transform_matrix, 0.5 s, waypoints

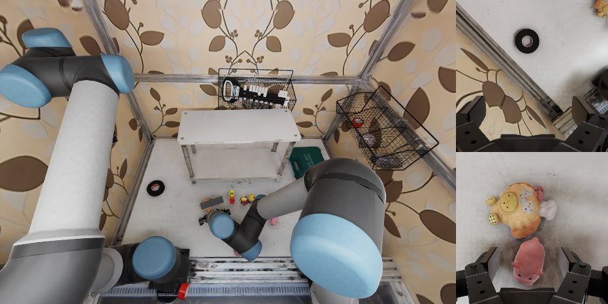R 211 145 32, 47 17 -86, 35 -94 0, 60. L 322 483 439, -1 0 -100, -68 -73 1, 85. Camera -132 81 880, 65 -1 -76, 0 -100 1
right matrix: 0.808 0.351 0.474 0.211 0.305 -0.936 0.175 0.145 0.505 0.003 -0.863 0.032; gripper: 0.060
left matrix: 0.730 -0.683 -0.012 0.322 -0.683 -0.730 -0.002 0.483 -0.007 0.010 -1.000 0.439; gripper: 0.085

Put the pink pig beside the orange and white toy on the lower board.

right matrix: 0.808 0.351 0.473 0.213 0.303 -0.936 0.177 0.146 0.505 0.000 -0.863 0.028
